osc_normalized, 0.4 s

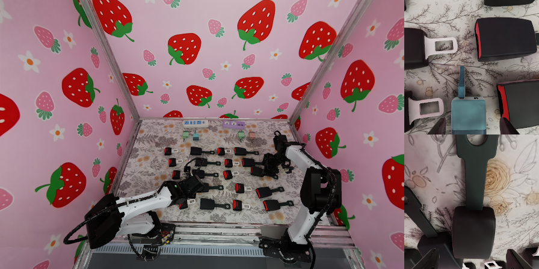R 362 -231 61, 3 28 -96, -99 12 0, 65. L 205 174 58, 53 2 -85, 4 -100 1, 52. Camera -108 49 903, 62 9 -78, 13 -99 -1

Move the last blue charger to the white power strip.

[-0.004, 0.002, 0.000, 0.000, 0.000, 0.000, -0.37, -0.002, -0.002, 0.002, 0.000, 0.000, 0.000, -0.08]
